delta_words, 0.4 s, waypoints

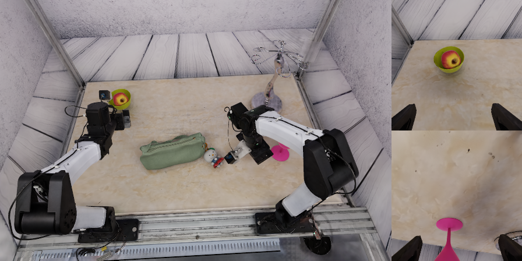R 209 792 444, 26 95 14, -47 0 88, 85. L -334 711 571, -13 46 88, 99 8 10, 86. Camera 892, -2 83 56, 100 2 0

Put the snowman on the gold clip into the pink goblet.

R left 36 near 6 tipnear 8 cw 2 tipleft 14 open 1 L right 55 up 32 near 10 tipnear 8 cw 3 tipleft 10
